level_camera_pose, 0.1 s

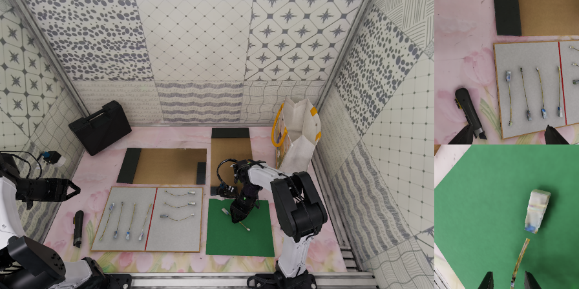R 76 861 338, -28 90 -33, 51 43 74, 28. L -479 667 352, 25 87 42, 97 -22 -11, 63. Camera 896, 0 77 63, 100 0 0
R519715334472590467551543574028 L380667338525587542597478489063

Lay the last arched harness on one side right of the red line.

R520717334474590465552544573000 L380667338525587542597478489062
